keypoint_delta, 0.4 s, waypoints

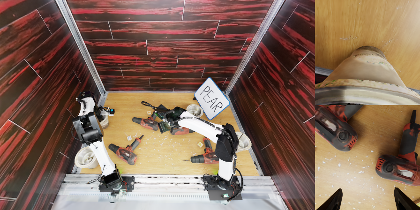R 59 756 431, -5 94 33, 93 -7 35, 76. L -422 815 530, -4 100 7, 22 8 -97, 18. Camera 897, -1 78 63, 100 1 0

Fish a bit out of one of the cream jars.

R466498441453476498443492538 L496508500503500504505500496
